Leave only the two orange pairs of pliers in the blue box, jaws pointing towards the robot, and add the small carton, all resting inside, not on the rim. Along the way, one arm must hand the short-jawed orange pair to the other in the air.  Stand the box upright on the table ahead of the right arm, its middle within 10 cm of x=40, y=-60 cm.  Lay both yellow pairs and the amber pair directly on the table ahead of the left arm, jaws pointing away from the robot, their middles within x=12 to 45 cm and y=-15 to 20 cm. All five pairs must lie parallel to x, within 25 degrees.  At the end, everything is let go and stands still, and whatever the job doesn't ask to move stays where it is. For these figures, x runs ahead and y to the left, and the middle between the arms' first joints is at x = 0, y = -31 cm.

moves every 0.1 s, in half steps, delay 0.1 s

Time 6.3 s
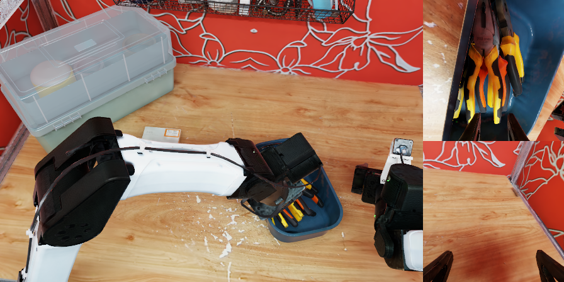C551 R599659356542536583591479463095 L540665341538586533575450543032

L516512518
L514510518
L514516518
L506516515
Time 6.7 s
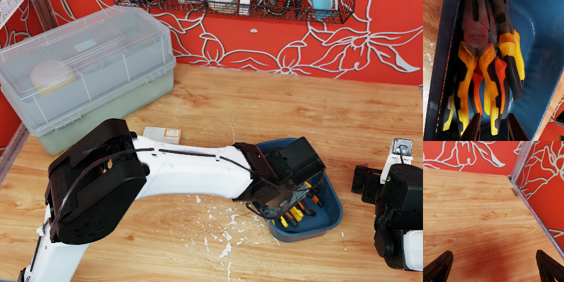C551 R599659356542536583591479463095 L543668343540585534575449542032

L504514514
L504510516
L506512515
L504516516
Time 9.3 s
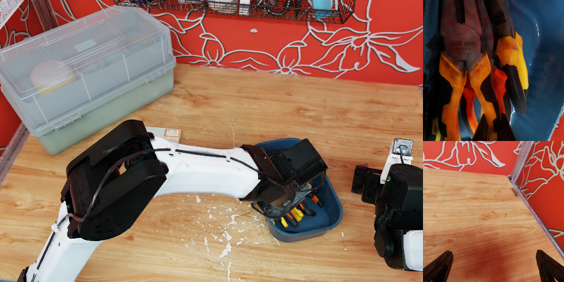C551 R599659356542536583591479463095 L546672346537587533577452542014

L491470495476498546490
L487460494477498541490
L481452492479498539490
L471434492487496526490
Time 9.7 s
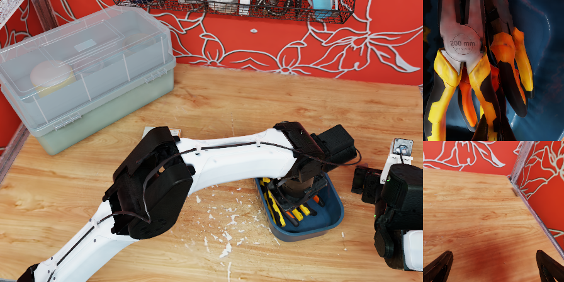C551 R599659356542536583591479463095 L549670346519596523584473547014

L456426488494496517490
L446444485496496515490
L459454491499496508490
L476450499
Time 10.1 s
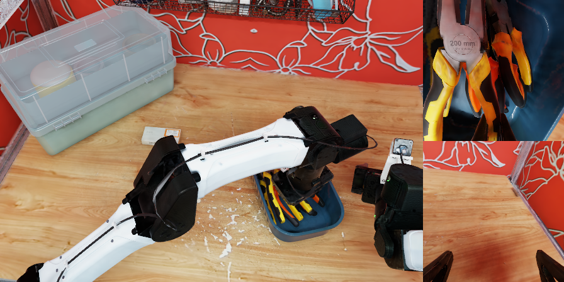C551 R599659356542536583591479463095 L547666345510598518586482548014

L484448502503496496490
L486446504503496496490
L491442505505496493490
L493444507505498493490
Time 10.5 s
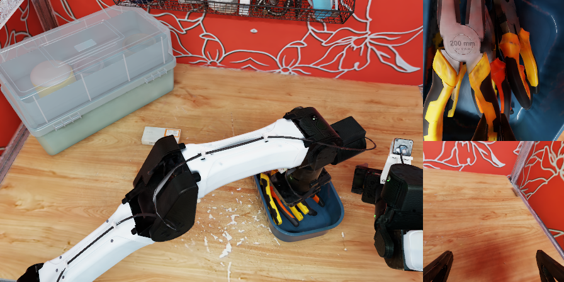C551 R599659356542536583591479463095 L546666344508598517586484548014

L495454505505498493490
L497474504
L499496504
L498512502
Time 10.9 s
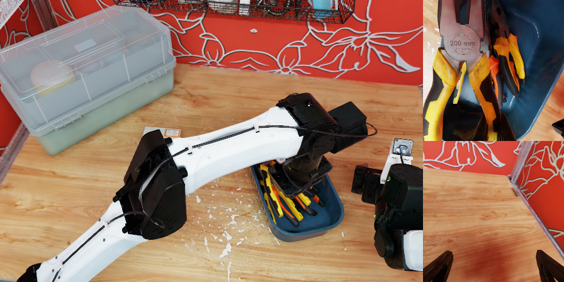C551 R599659356542536583591479463095 L545658345512597519585480548014

L498518502
L498516502
L498516502
L500516502
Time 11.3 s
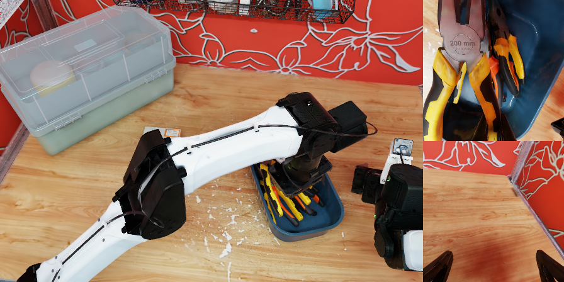C551 R599659356542536583591479463095 L545657345512597520585480548014

L500516500
L500516500
L500516500
L502514500
L502512500
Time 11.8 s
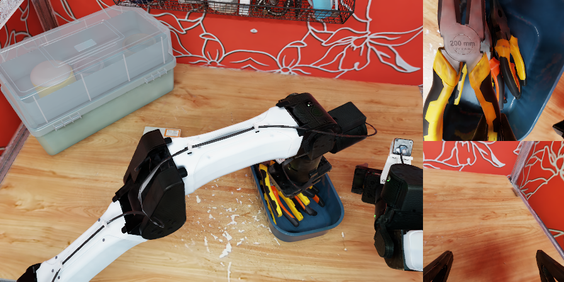C551 R599659356542536583591479463095 L545658345511597520585480548014

L502508500
hold
hold
hold
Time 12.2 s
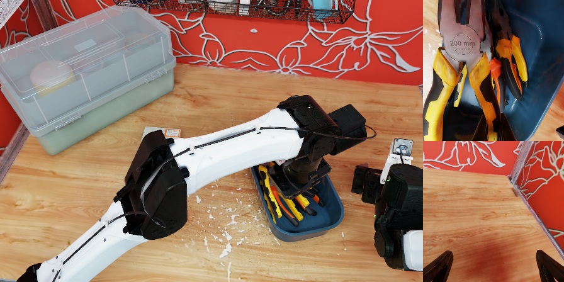C551 R599659356542536583591479463095 L545660345511598519585481548014

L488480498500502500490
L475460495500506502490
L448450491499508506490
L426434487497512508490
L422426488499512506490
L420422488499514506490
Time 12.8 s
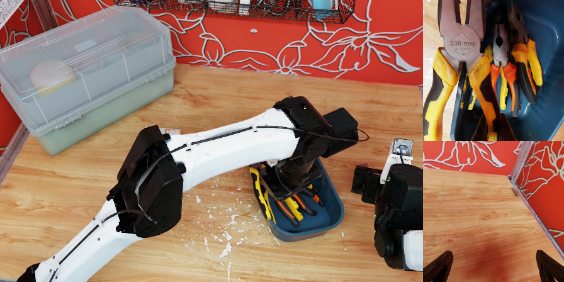C551 R599659356542536583591479463095 L538660344504598517588488547014

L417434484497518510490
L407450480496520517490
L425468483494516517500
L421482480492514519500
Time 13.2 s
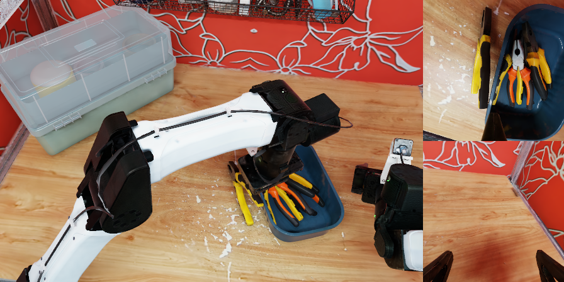C551 R599659356542536583591479463095 L526652343501599517591492542000

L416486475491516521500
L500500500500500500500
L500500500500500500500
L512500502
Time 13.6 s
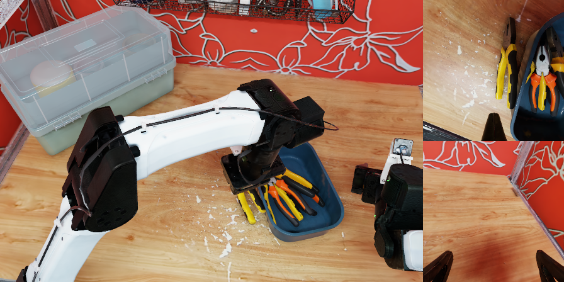C551 R599659356542536583591479463095 L519652343494598517592499538000

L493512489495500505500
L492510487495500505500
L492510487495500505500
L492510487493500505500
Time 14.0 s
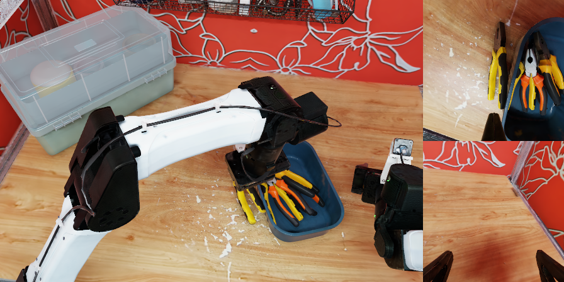C551 R599659356542536583591479463095 L521651344496598519592496539000

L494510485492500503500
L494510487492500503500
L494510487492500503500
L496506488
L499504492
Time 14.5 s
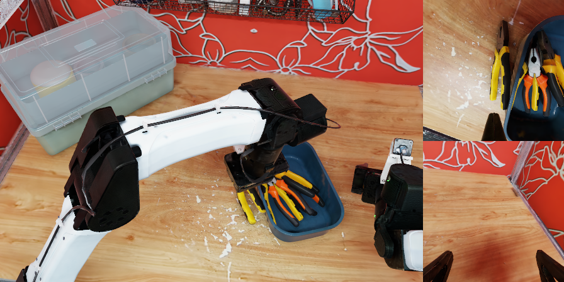C551 R599659356542536583591479463095 L520652343495598517592498539000

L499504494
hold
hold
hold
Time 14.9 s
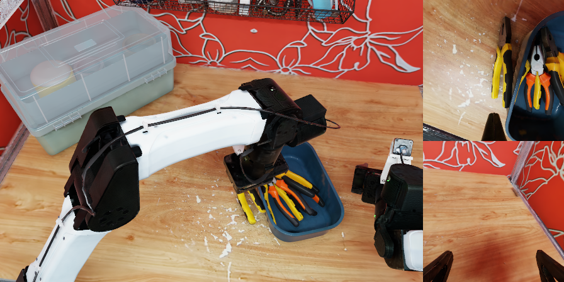C551 R599659356542536583591479463095 L520653342495599515592499539000

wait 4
L494504503502498486526
L489510506504494469526
L487502510508490453518
L507472525514486434500
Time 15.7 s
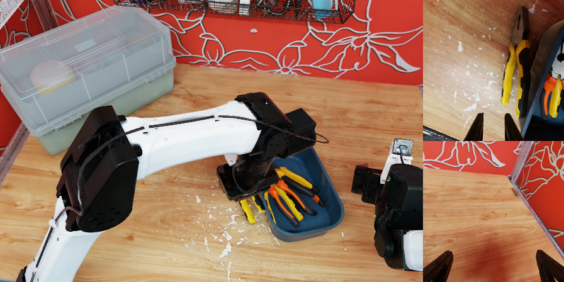C551 R599659356542536583591479463095 L514660340493599511592502540025

L527458535519486425500
L535464536519486425500
L535476534517488427500
L537478536517488427500
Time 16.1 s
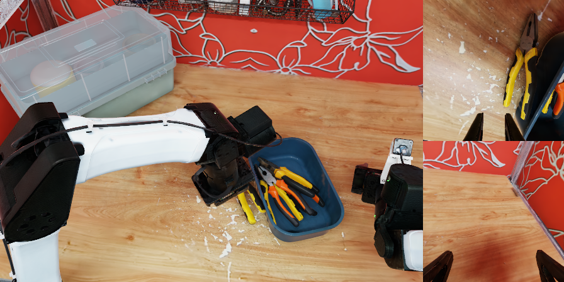C551 R599659356542536583591479463095 L509662340516598514586479547026

L541472537519488425500
L546466540521488425500
L550462542522488423500
L552462544522488423500
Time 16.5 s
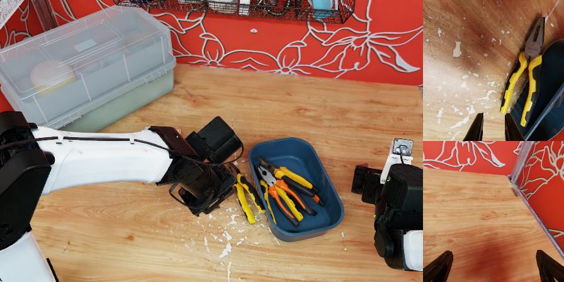C551 R599659356542536583591479463095 L507668341537591518574459553026

L552458544523488426500
L554450543523490430500
L554440543524492434500
L550432540521496447500
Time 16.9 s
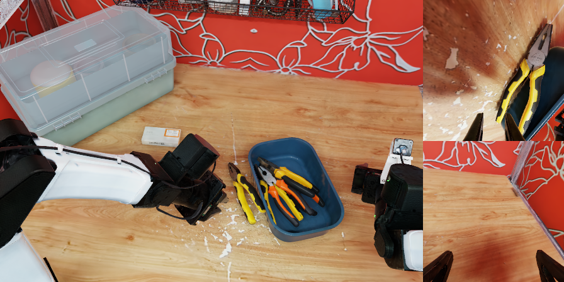C551 R599659356542536583591479463095 L508673342555580524558442557026

L543436537520496451500
L539446533520496453500
L530462528518494453500
L528466529515494458500
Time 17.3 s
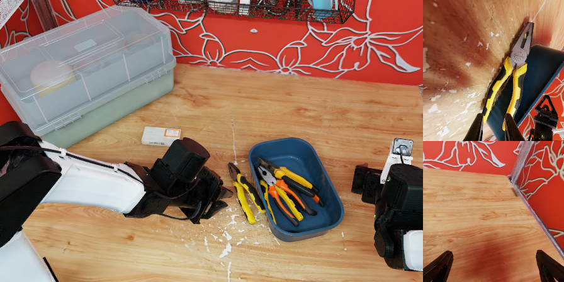C551 R599659356542536583591479463095 L511672345567569529546431557026

L528456529516496466500
L530442528516498470500
L527442525517500476500
L521452521514500480500
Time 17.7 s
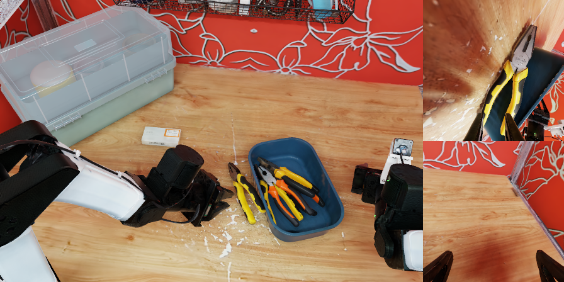C551 R599659356542536583591479463095 L512673346572562532538427557026

L516458518512502484500
L514464514510502487500
L511470511509502489500
L509476507507502493500
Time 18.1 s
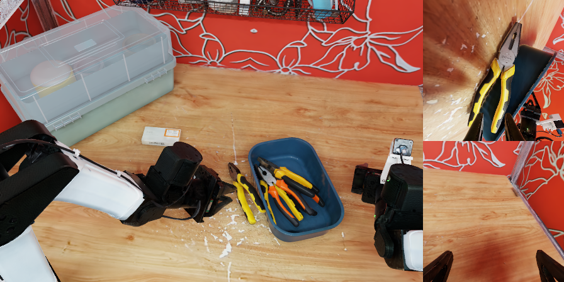C551 R599659356542536583591479463095 L513670347575557533534424555026

L505484505505500495500
L502488504
L500490502
L500494502
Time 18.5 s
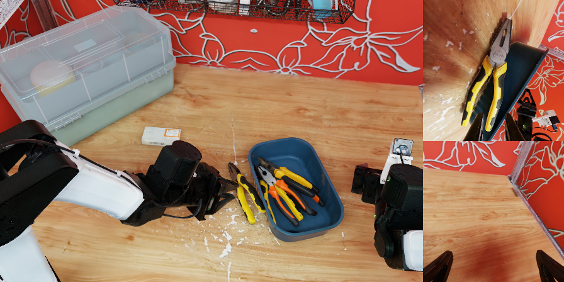C551 R599659356542536583591479463095 L514668348576555534532422553026

hold
hold
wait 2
L513510506504504503500
L526518513507506505500
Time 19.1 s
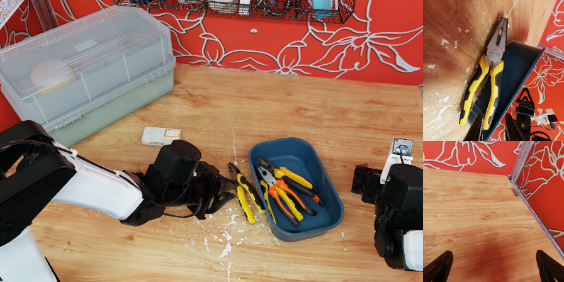C551 R599659356542536583591479463095 L514667348577554535532421553026

L528520513506506503500
L530524512504506503500
L528522511504504503500
L527516509
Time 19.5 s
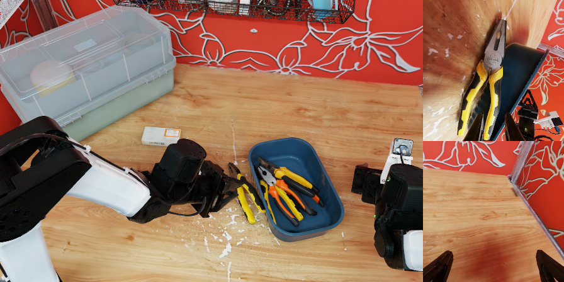C551 R599659356542536583591479463095 L517669350577554534534421550026

L527514507
L523516507
L523520507
L521520507
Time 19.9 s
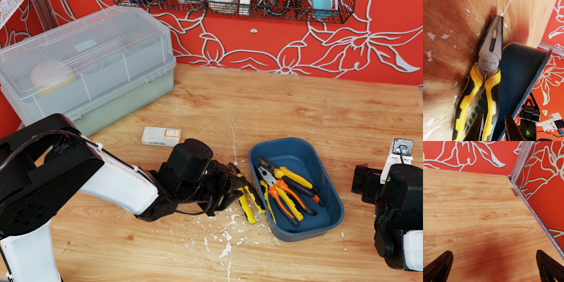C551 R599659356542536583591479463095 L520670352577554534534420549026

L521520507
L521520507
L521518505
L516516502
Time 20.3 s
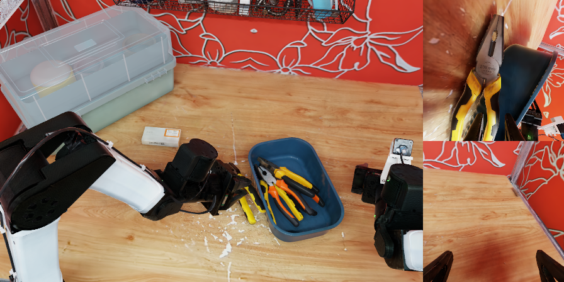C551 R599659356542536583591479463095 L522672353577554534535420549026

L512512500
L508512501
L508512501
L508512499
L508514499
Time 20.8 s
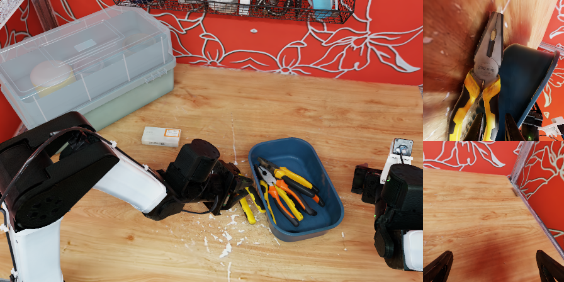C551 R599659356542536583591479463095 L523672353577554534535420548026

L506512499
L504508499
hold
hold
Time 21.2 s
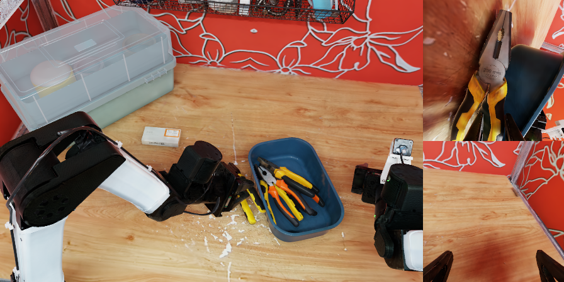C551 R599659356542536583591479463095 L523674353576555534535420549026

hold
hold
hold
L498500500498500500474
L500500500498500500474
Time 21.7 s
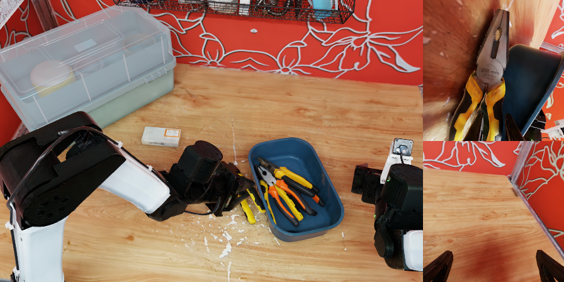C551 R599659356542536583591479463095 L524673353577554534535420548021

L498504498498500500486
L498504496498500500486
L498504498498500500486
L498504498
L498504498
L491504495496504515490
L483504490494508531490
L476508487492512543490
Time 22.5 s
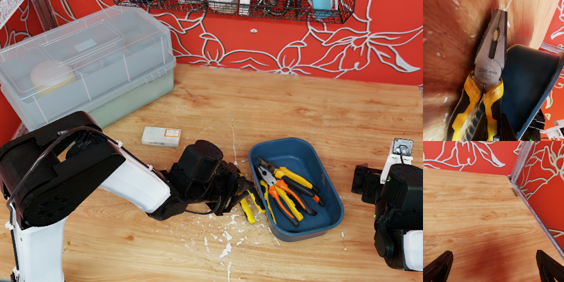C551 R599659356542536583591479463095 L524673353576556534536421549015

L469510482491512552490
L463510481491512554490
L457510479491512558490
L453510482494510559490
